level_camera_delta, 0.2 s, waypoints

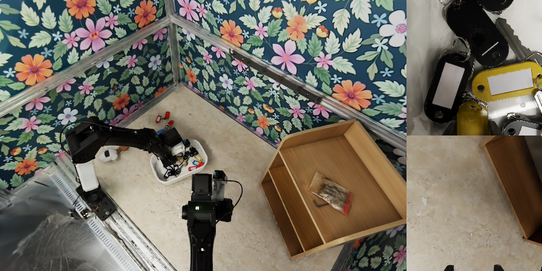R 80 796 242, 50 82 30, 86 -43 -27, 33. L -145 993 523, 20 97 16, 49 4 -87, 22. Camera 1010, 0 83 56, 100 0 0

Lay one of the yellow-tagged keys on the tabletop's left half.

R500500500500500501501 L494447493501500501492
